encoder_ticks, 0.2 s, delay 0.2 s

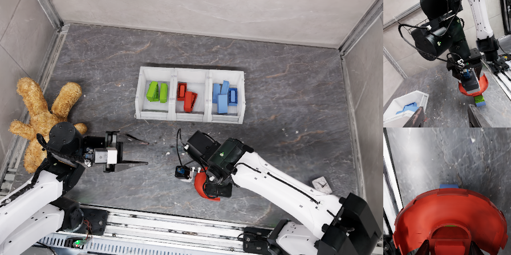R joints 56 84 60 -65 1 -34, 139 -109 103, 0 -1 -100, 100 -3 0, 41. L joints -14 56 12 42 73 27, 168 93 221, 3 -100 0, -91 -3 -42, 48. Camera -28 -41 878, 39 3 -92, 11 -99 2
2681,3009,2729,1304,2056,1665,41,1886,2685,2186,2526,2880,2356,48

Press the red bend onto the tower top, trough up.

2681,3011,2735,1299,2056,1665,56,1886,2685,2186,2526,2880,2356,48
